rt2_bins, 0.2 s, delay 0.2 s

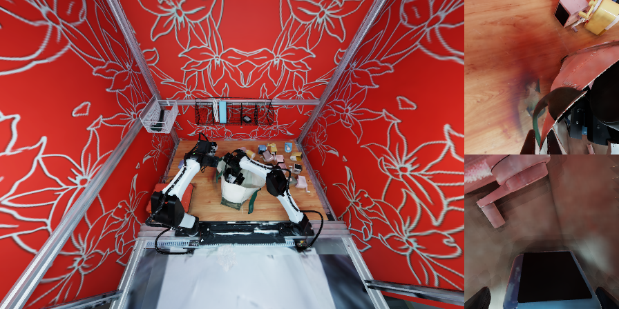R 301 69 41, -9 16 -98, 51 85 9, 91. L 354 181 198, 51 -29 -81, -32 -94 14, 10. Camera -149 80 879, 64 -1 -77, -1 -100 1

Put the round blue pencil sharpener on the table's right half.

0 128 128 128 128 128 128 0 128 128 128 128 128 128 255
